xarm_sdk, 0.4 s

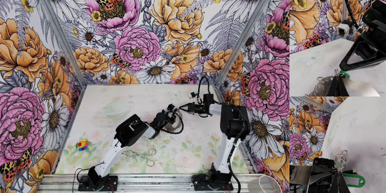R 433 -195 91, 27 93 -26, 31 -34 -89, 2. L 420 -154 85, 70 -71 -3, -71 -70 0, 3. Camera -138 58 886, 65 0 -76, 0 -100 0
right.set_servo_cartesian([433.2, -195.2, 90.9, -106.4, -22.3, -9.6])
right.set_gripper_position(19)
left.set_servo_cartesian([419.7, -154.3, 85.3, 177.8, -88.1, -43.2])
left.set_gripper_position(26)

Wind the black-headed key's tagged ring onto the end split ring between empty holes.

right.set_servo_cartesian([435.6, -194.0, 92.1, -98.4, -13.5, -17.6])
right.set_gripper_position(0)
left.set_servo_cartesian([421.0, -153.3, 88.4, 171.8, -89.2, -36.7])
left.set_gripper_position(9)
